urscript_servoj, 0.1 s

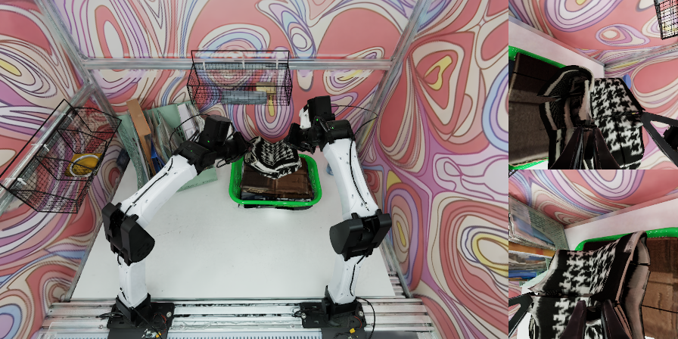R joints 9 110 127 -64 -18 26, 468 -177 322, 59 40 -70, -1 -87 -49, 12. L joints -34 115 118 -34 10 -56, 461 -40 304, 60 -60 -53, 0 -66 75, 9. Camera -116 -60 888, 63 0 -78, 0 -100 -1
servoj([0.1555, 1.9179, 2.2118, -1.1252, -0.3071, 0.4557]) # right
rq_move(223) # right
servoj([-0.5971, 2.0034, 2.0510, -0.6010, 0.1673, -0.9800]) # left
rq_move(231) # left

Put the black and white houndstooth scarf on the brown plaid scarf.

servoj([0.0675, 1.9469, 2.1877, -1.1386, -0.3181, 0.3890]) # right
rq_move(255) # right
servoj([-0.6287, 2.1612, 2.2398, -0.6277, 0.1455, -0.9781]) # left
rq_move(255) # left
